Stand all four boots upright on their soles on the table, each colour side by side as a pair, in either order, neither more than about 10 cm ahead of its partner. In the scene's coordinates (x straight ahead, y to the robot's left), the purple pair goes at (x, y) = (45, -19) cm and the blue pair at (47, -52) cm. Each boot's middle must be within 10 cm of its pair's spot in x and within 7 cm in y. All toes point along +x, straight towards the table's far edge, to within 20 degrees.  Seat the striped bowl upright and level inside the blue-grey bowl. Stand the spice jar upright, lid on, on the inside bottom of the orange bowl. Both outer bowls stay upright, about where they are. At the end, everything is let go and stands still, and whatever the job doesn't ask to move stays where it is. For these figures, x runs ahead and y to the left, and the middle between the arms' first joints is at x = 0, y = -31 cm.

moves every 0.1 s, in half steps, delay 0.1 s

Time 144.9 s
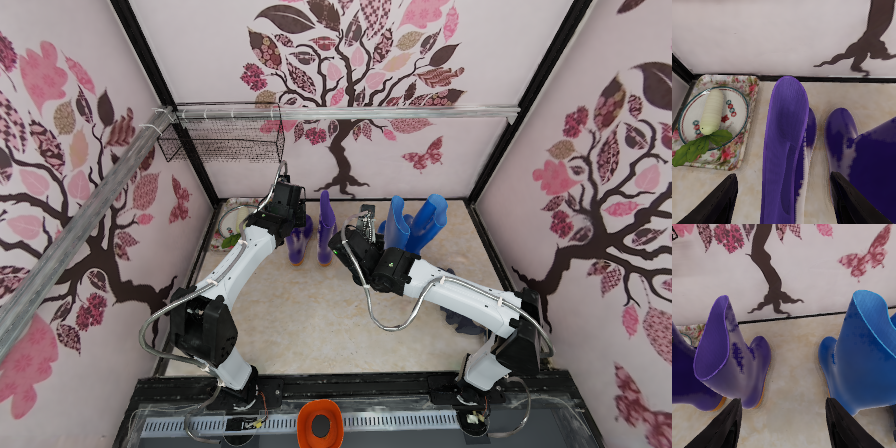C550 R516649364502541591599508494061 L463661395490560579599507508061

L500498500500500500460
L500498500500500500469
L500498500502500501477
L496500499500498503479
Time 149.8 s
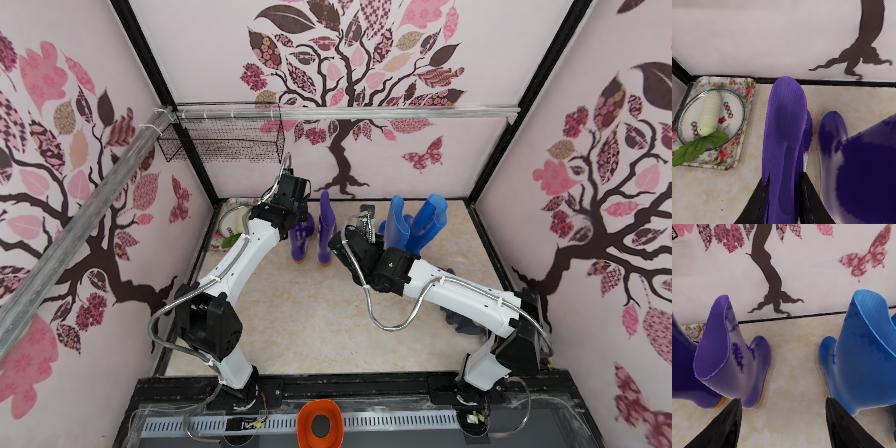C550 R516649364502541591600508494061 L466657396490561579599506508023

L494496498
L495498496
L495498496
L497498497
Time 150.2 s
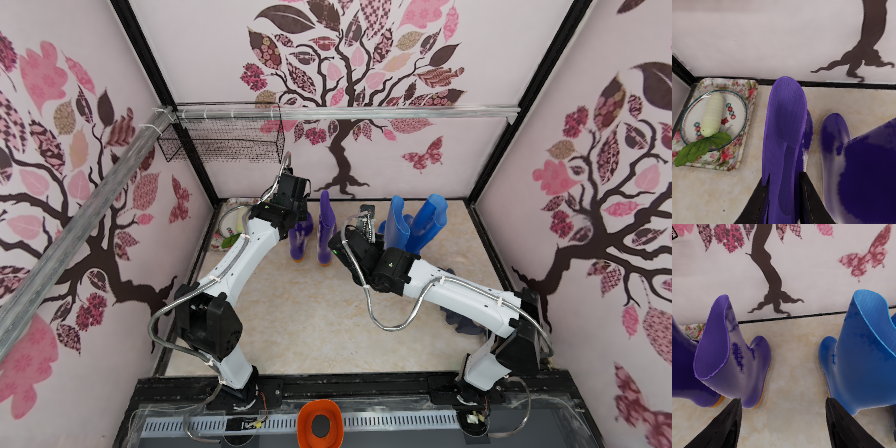C550 R516649364502541591600508494061 L465656397489561579599506509023

L498498496
L498498496
hold
hold
hold
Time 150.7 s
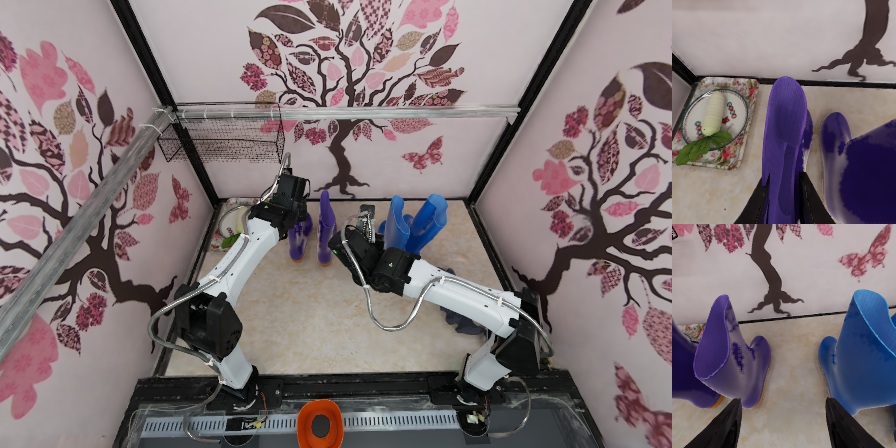C550 R516649364502541591600508494061 L465656396488561578599507510023

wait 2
L501508498501502496490
L503516497504502493490
L503524497504504490490
L508532499504504490490
L513526506502504491490
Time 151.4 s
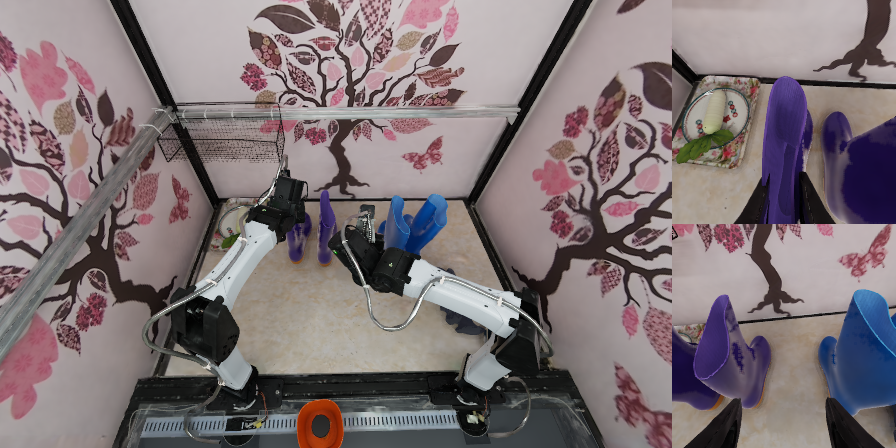C550 R516649364502541591600508494061 L464657395489560579599505510023

L516522509502504491490
L513520509504504493490
L513528509502504494490
L512530505501504496490
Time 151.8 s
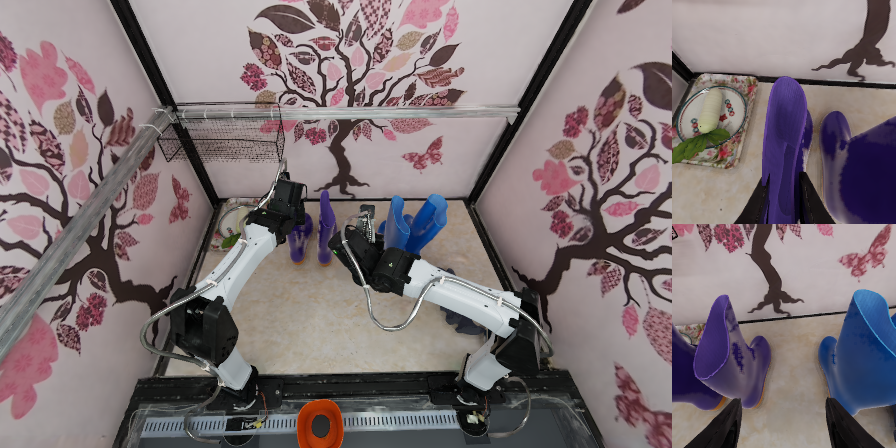C550 R516649364502541591600508494061 L464659395490560579599504510023

L512524505
L512516505501504496490
L512512505501504496490
L512514505501504496490
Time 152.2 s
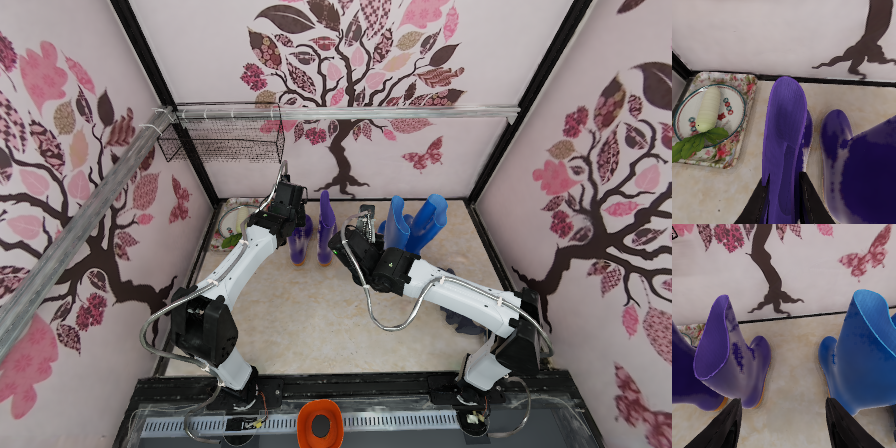C550 R516649364502541591600508494061 L464661395490560579599504510023

L512514505501504496490
L512514505501504496490
L510512504
L510510504
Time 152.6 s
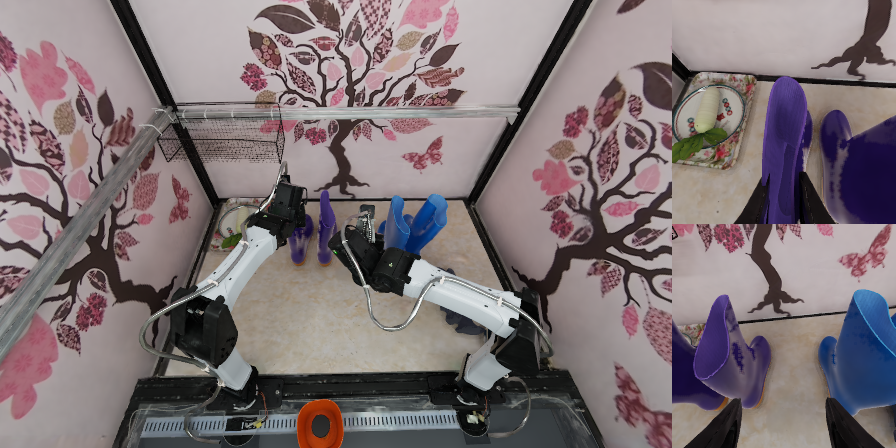C550 R516649364502541591600508494061 L464661395490560580599503510023

L509510505
L509510505
L509510505
L506510505
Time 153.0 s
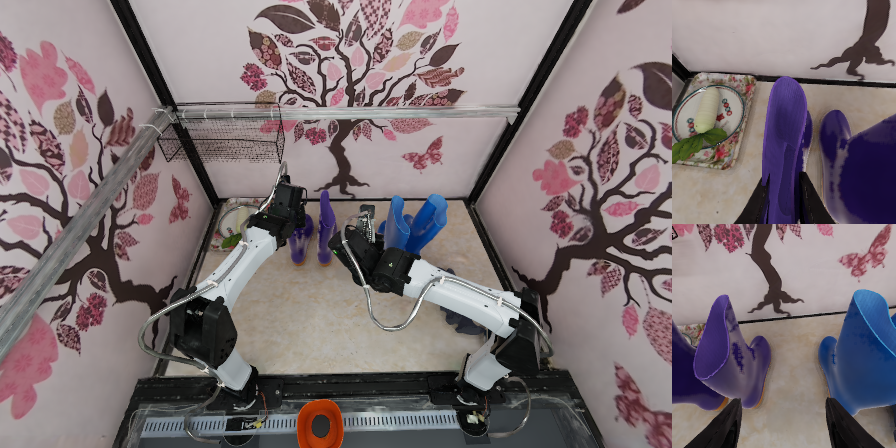C550 R516649364502541591600508494061 L464661395491559580600503509023

L506510505
L506510505500500497522
L506510505498500499522
L505510504498500499519
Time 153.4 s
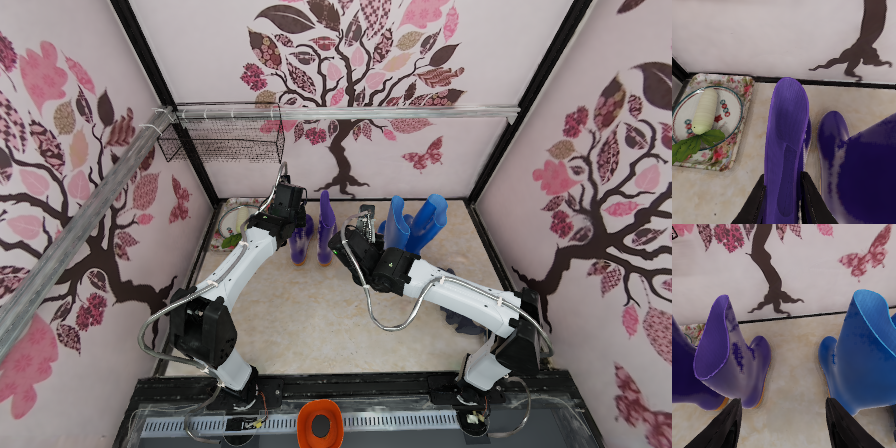C550 R516649364502541591600508494061 L465660396493557582600500509034

L494526489488500505500
L490536484482500508500
L492536482482500508500
L490536484482500508500
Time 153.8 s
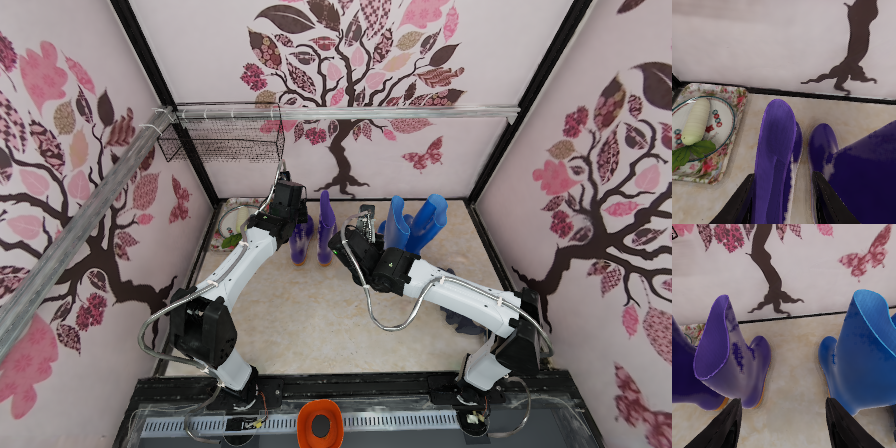C550 R516649364502541591600508494061 L467658398495554584600497508043

L492532485485500508500
L492526488488500508500
L497494463492500506500
L501464438495500503500
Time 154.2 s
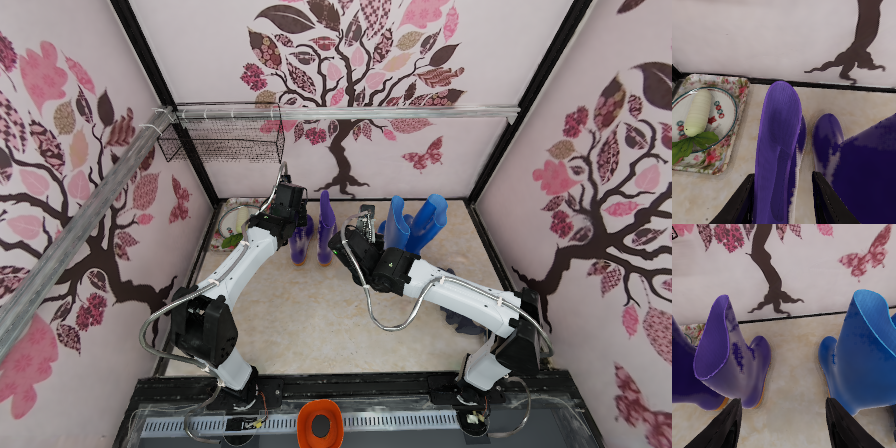C550 R516649364502541591600508494061 L466662396494559581600499508043

L502436415
L505410399
L502396396507496498500
L498398398507494498500
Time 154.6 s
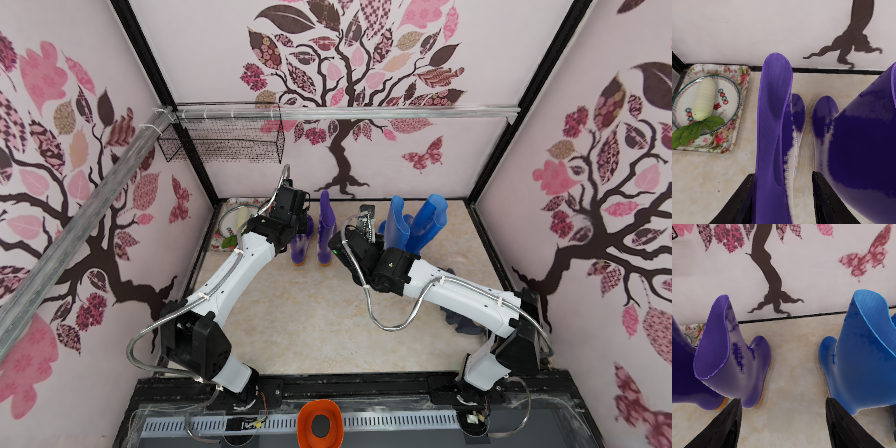C550 R516649364502541591600508494061 L468657385494562578600502506043

L492428430506492500500
L487460457503492500500
L484482481502492501500
L488488490502494501500
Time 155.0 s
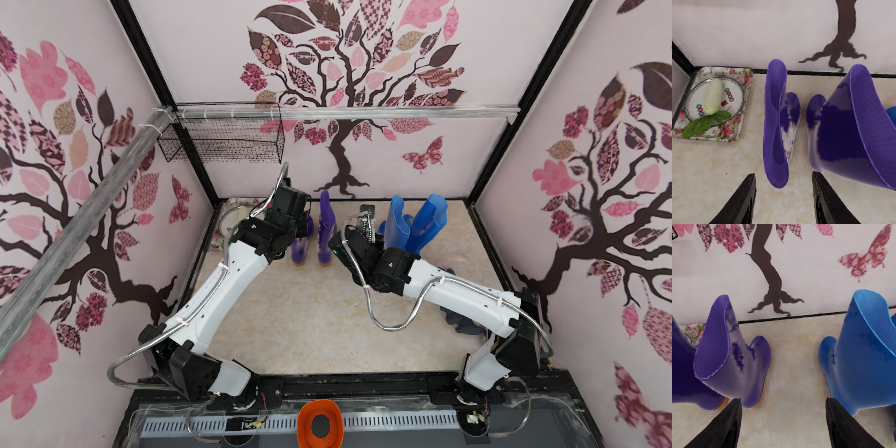C550 R516649364502541591600508494061 L469647375494561579600501506043

L490484494506494500500
L493480496507496498500
L494480498507496498500
L497482497505498497500
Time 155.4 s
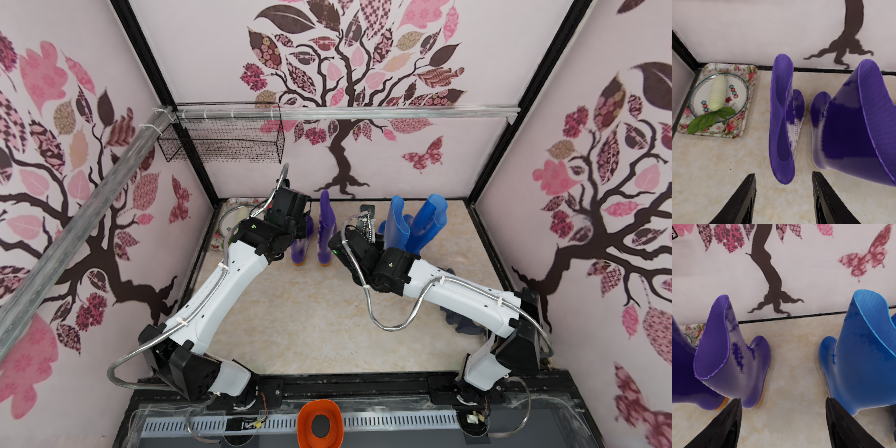C550 R516649364502541591600508494061 L468648375492562578600503508043

L497482497
L500486497
L501490498
L500498500
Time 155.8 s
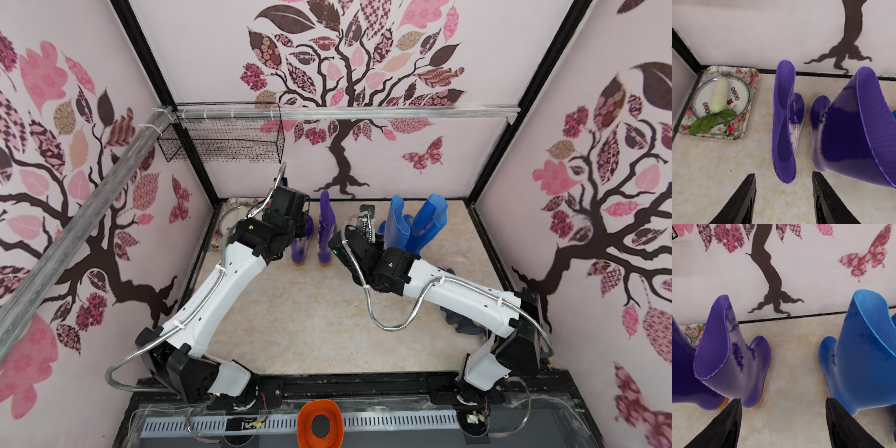C550 R516649364502541591600508494061 L467645374492560580600501509043

hold
L502504501
L502504501
L502504501
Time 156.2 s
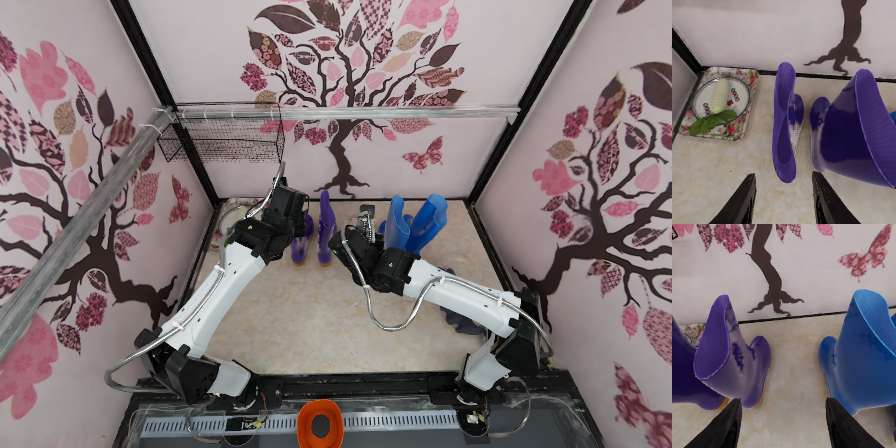C550 R516649364502541591600508494061 L467645374492560580600501509043

L502504501
hold
L502504501
L502504501
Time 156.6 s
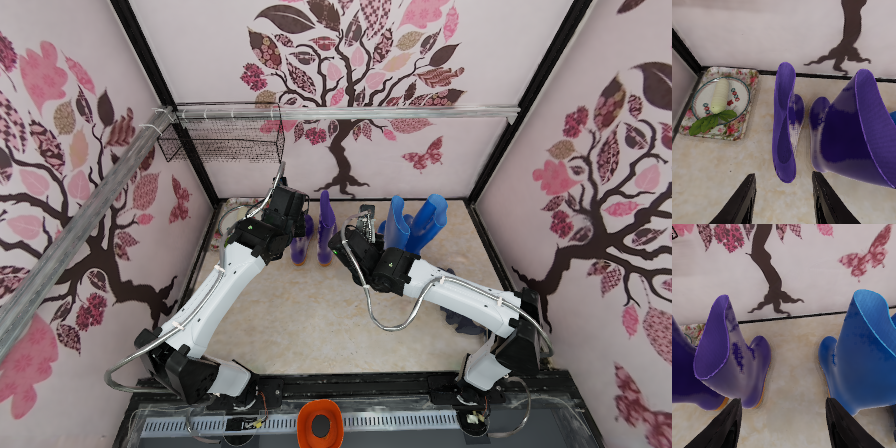C550 R516649364502541591600508494061 L467645374492560580600501509043

hold
hold
hold
hold
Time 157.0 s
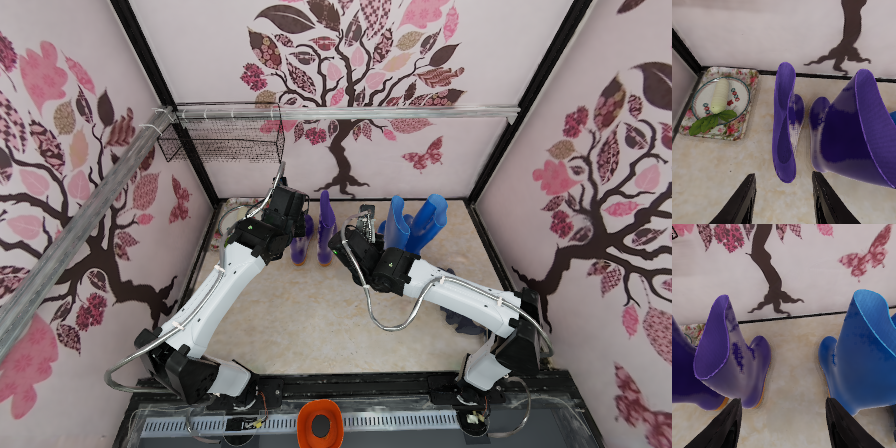C550 R516649364502541591600508494061 L467645374492560580600501509044

hold
hold
hold
